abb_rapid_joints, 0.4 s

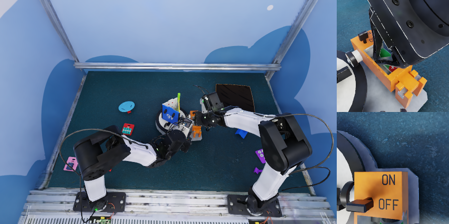R joints 28 102 58 -15 -5 26, 372 -106 56, 42 31 -85, 9 -95 -30, 30. L joints -58 105 41 36 -20 -10, 289 -51 83, 73 -53 -44, -59 -81 0, 9. Camera -123 27 847, 57 2 -82, 2 -100 0
T_ROB_R: MoveAbsJ [27.9,102.2,58.4,-14.9,-5.4,26.1], vmax, fine, tool0;
T_ROB_R: g_MoveTo 29.6;
T_ROB_L: MoveAbsJ [-58.4,105.3,41.2,35.8,-20.0,-10.1], vmax, fine, tool0;
T_ROB_L: g_MoveTo 9.4;

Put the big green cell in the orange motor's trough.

T_ROB_R: MoveAbsJ [27.8,98.7,57.7,-19.4,-6.6,25.7], vmax, fine, tool0;
T_ROB_R: g_MoveTo 24.9;
T_ROB_L: g_MoveTo 9.6;
